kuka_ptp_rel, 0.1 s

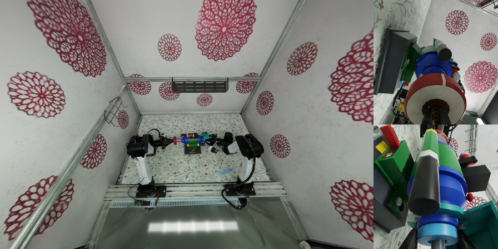R joints 8 116 37 69 -65 -87, 357 -99 105, 28 96 -6, 20 1 98, 39. L joints 7 121 38 80 87 -107, 344 179 105, 17 -98 1, 34 7 94, 7. Camera -137 65 878, 65 -1 -76, -2 -100 0

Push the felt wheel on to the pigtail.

R: PTP_REL {A1 0.00, A2 0.00, A3 0.00, A4 -0.06, A5 0.07, A6 0.00}
R: GRIP(54.2)
L: PTP_REL {A1 0.00, A2 0.02, A3 0.00, A4 0.08, A5 0.00, A6 -0.01}
L: GRIP(0.0)
